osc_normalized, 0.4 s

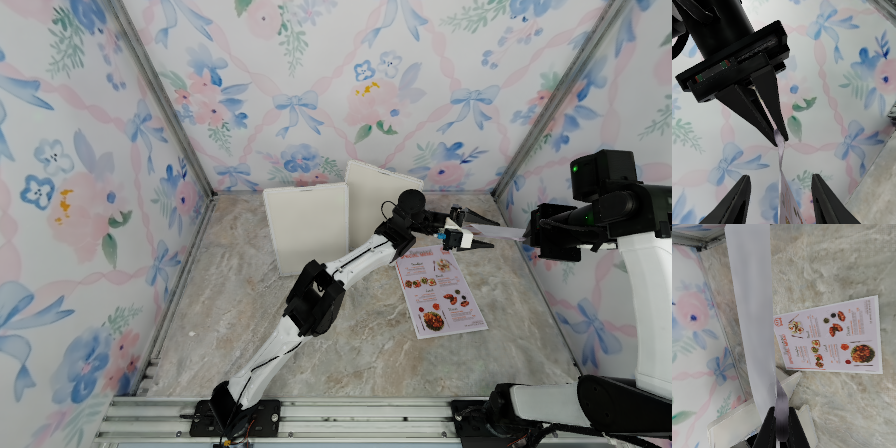R 287 -335 328, 44 -5 -90, -89 13 -44, 8. L 315 -269 310, -39 -90 17, -58 10 -81, 45. Camera -51 74 797, 63 0 -78, 0 -100 0

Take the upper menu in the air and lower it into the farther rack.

[0.000, 0.000, 0.000, 0.000, 0.000, 0.000, 1.00, -0.010, -0.023, 0.002, -0.008, -0.002, 0.002, 0.12]
